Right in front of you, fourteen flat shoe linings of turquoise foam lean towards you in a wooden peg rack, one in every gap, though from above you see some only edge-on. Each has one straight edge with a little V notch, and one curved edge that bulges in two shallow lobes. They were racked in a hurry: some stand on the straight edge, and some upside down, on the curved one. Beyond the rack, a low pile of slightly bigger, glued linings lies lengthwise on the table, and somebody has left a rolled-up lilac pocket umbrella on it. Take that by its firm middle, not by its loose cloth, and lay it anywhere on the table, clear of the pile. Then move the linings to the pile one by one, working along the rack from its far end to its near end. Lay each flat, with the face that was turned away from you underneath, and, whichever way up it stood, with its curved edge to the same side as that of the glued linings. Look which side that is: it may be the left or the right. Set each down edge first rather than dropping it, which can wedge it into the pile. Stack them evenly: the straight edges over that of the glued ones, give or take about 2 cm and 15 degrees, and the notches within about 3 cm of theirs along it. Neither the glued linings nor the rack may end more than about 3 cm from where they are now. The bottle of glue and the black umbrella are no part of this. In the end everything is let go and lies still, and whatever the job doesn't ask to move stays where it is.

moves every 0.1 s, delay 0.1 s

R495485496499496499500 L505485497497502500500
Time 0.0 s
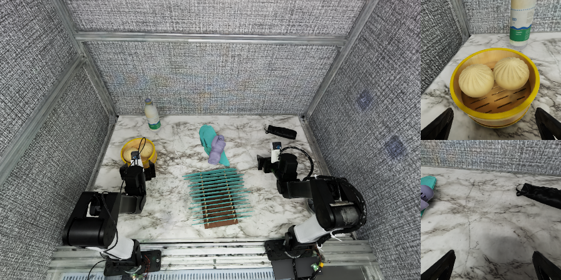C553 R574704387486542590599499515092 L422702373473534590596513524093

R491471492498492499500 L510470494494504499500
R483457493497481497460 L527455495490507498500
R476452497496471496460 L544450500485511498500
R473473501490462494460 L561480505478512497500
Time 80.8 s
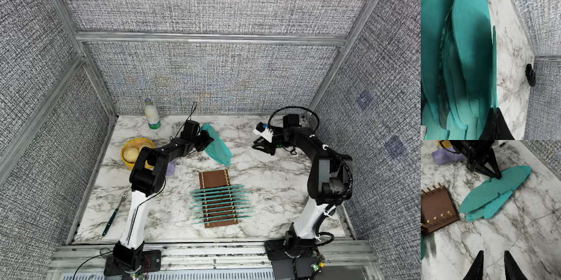C553 R556690391428563529538500593024 L509712415565554553554418517002

L498496507503496500499
L499497505502497499499
L500498503
hold
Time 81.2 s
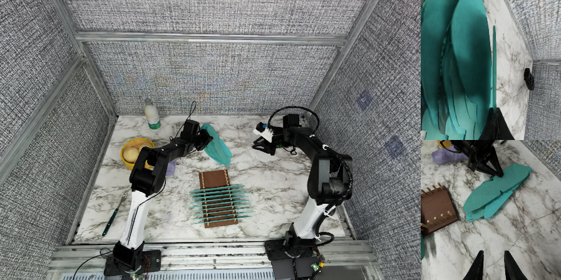C553 R556690391428563529538500593024 L508711417564553556553417517002

hold
hold
hold
hold
L501496499501501500525
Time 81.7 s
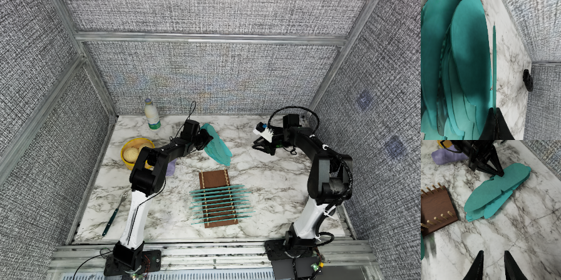C553 R556690391428563529538500593024 L508710417564552557553417517002

L501490500502501500525
L494483498502500500517
L486477496502499500500
L472468492502496500500
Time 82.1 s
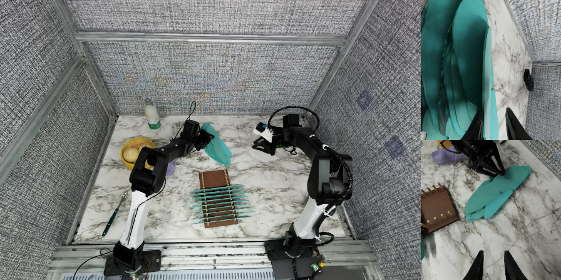C553 R556690391428563529538500593024 L507713416563554556554418519025

L460453491504494499500
L472446479510507505500
L490448468515520511500
L508460451518535518500
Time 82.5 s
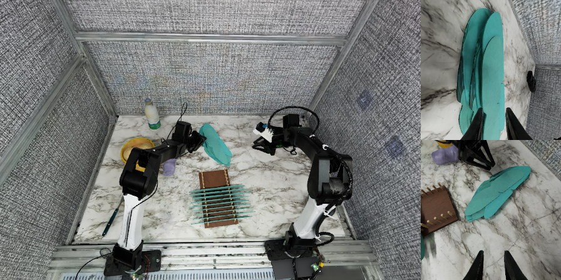C553 R556690391428563529538500593024 L496706411560555558557420517025

L517473437518544523500
L523482429517549526500
L527485426518551527500
L527487425518552528500
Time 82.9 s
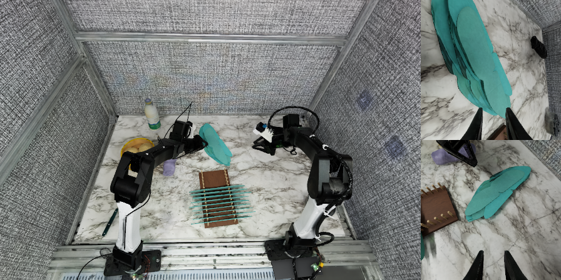C553 R556690391428563529538500593024 L501702395566564540574436480025

L525488425518552528500
L522489426518552528500
L519486430518551527500
L517483434520550527500
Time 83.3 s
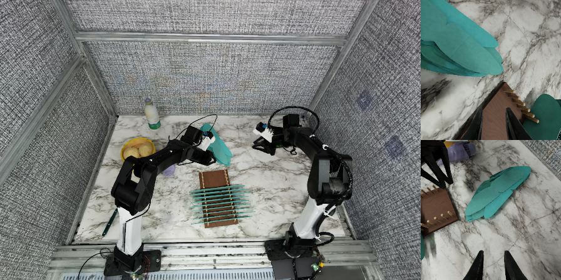C553 R556690391428563529538500593024 L511705373561578516567462436025

L515481436520549526500
L512482441519545525500
L508482447517541523500
L503482460514533519500
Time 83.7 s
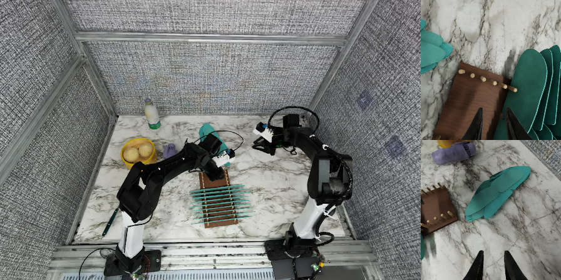C553 R556690391428563529538500593024 L519706354544589505535487407025

L499481470511526515500
L495480483508516509500
L493482490505510505500
L493482494503505502500
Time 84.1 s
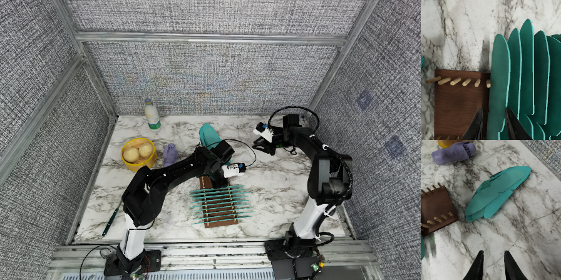C553 R556690391428563529538500593024 L520705348534594504517498402025

L496481495502504500500
L497481495502503499500
L498481495502503499500
L499481496
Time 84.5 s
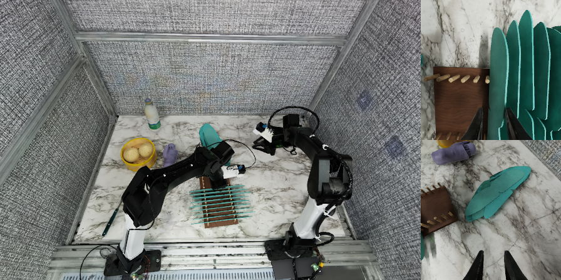C553 R556690391428563529538500593024 L519704348533594505515500401025

L500486497
L501493498
L501499499
hold
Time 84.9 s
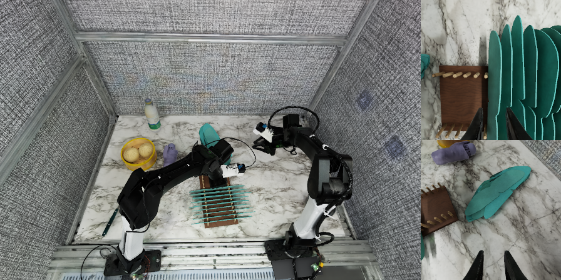C553 R556690391428563529538500593024 L518700347534594506514501401025

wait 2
L502501500
hold
L501502500
hold
L500502501
hold
R488502510499505499540 L489489504500497498500
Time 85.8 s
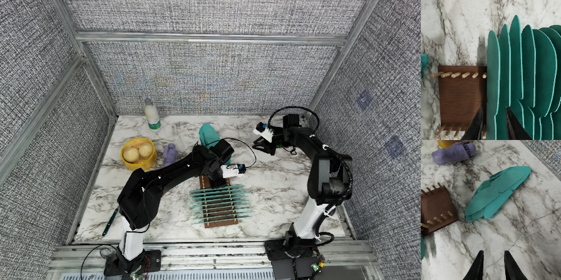C553 R556690391428563529538500593024 L519700346534594505514501401025

R475505519497510497540 L478477507501495495500
R460509533496517495540 L457472517503490490500
R450512544495523493526 L438471527505486485500
R449512556495529491517 L429482535506484481500
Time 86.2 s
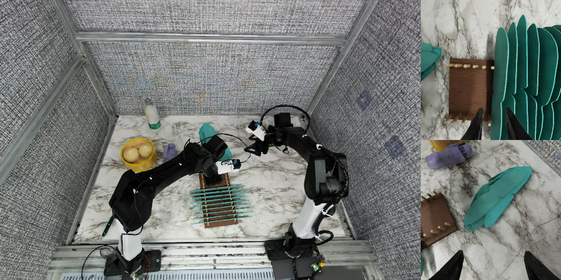C553 R543693395432567530544504589085 L508694351539591512524502403025

R451509563496533491505 L433491540508484479500
R453507566497535491500 L439497542509486478500
R454508564497536491500 L443496543510487477500
R457510559496536491500 L446492543511488476500
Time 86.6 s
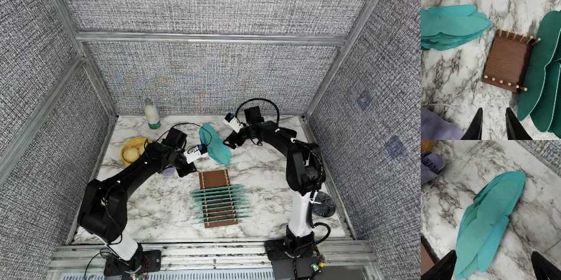C553 R523697411448575541565504576089 L482693365550582527546501411025

R461513553494535490500 L447489542513488476500
R474520540494529491500 L458488534512491479500
R486527529495524492500 L468489527511494482500
R499535515495517493500 L487491516508499487500
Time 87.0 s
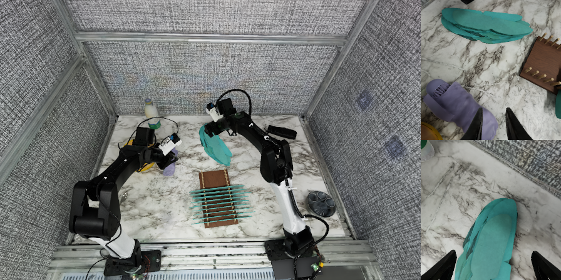C553 R505701425462579549581502559089 L463691377557568545561501421025

R504535513497512495500 L498497506504502491500
R507523510500508497500 L505503499501503494500
R505509510502506498500 L504507497499502496500
R503498510504504499500 L503508497498502497500
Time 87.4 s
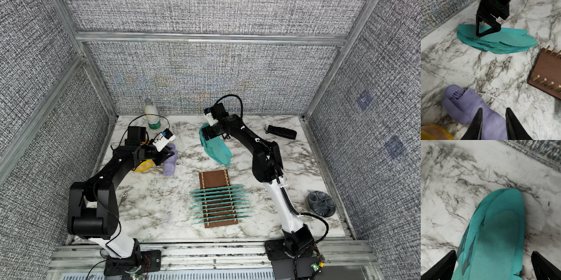C553 R506710426469583546585502553089 L462688380561563548561502421025

R502496510504504499500 L502508497498501497500
R502496509504503500500 L502508497498501498500
R502497509504503500500 L502507497
R502499508503502500500 L501503499
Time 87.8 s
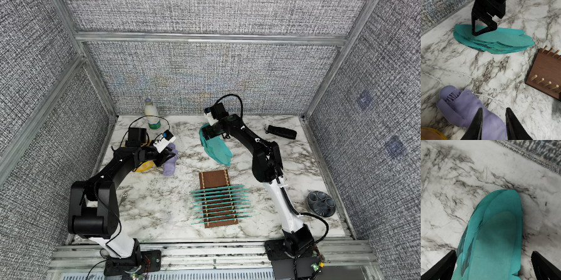C553 R506710426470583548585501552089 L463690379563562546560499420025

R501499507503502500500
R501500505
R500500503
hold
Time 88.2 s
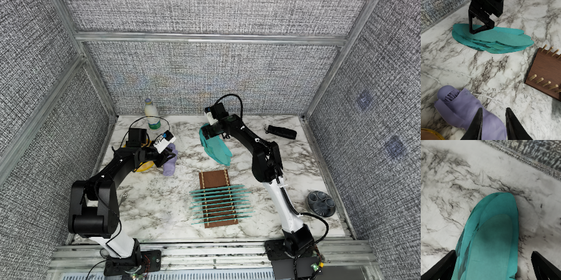C553 R506709428471581550586500551089 L463690379563562546559499420025

hold
R501502499
R501502498
R501503498
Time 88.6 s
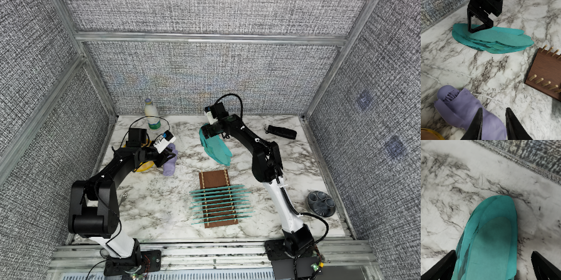C553 R506709428471581551586499551089 L463690379563562546560499420025

R501503498
R501502498
hold
hold
R500497500
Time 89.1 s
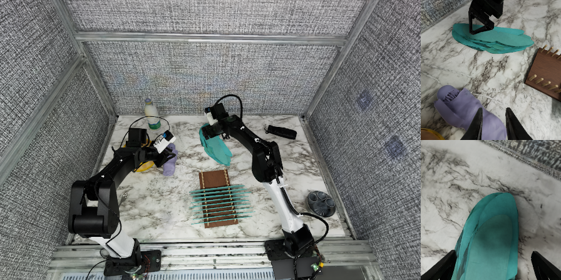C553 R506710428471581550586499551089 L463690379563562546560499420025

R500497501
R500504501
R501510502
R502513502
R502513502
R501510503
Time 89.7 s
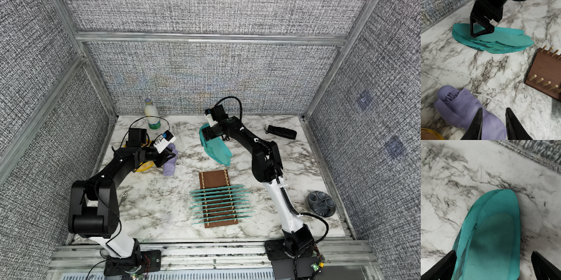C553 R506714427471582550586499550089 L463690379563562546560499420025

R501509503
R501509503
R501509503
R501509503
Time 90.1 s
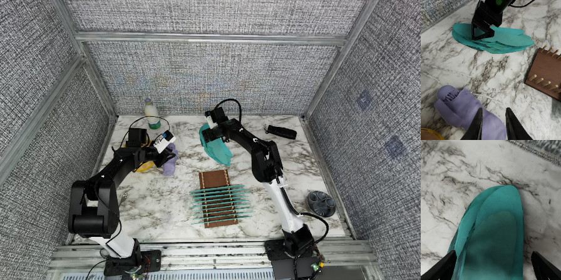C553 R507717427471582550586499550089 L463690379563562546560499420025

R501508503
R501507503
R501506502
R501504502
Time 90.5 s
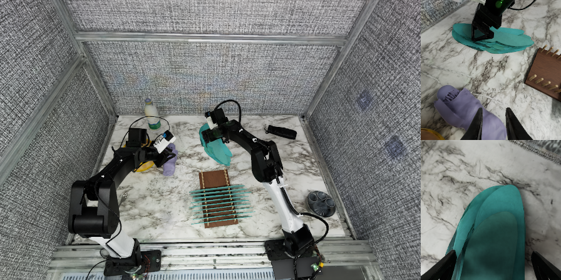C553 R506717428471581551586499550089 L463690379563562546560499420025

R502505502
R502505501
R502505501
R502505501
R501504500
